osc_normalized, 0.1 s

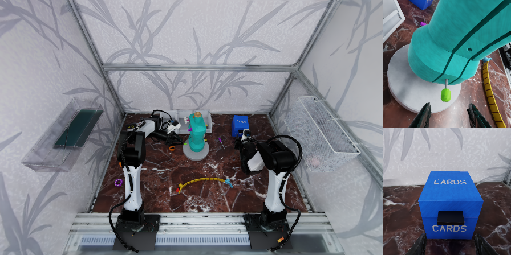R 469 -272 81, 98 -11 -15, -11 -99 0, 51. L 409 118 106, -10 -90 -43, -84 -15 52, 38. Camera -120 57 887, 63 -1 -77, 0 -100 1

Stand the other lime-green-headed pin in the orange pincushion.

[0.000, 0.000, 0.000, 0.000, 0.000, 0.000, -0.16, -0.001, -0.009, -0.009, 0.000, 0.000, 0.000, 0.15]
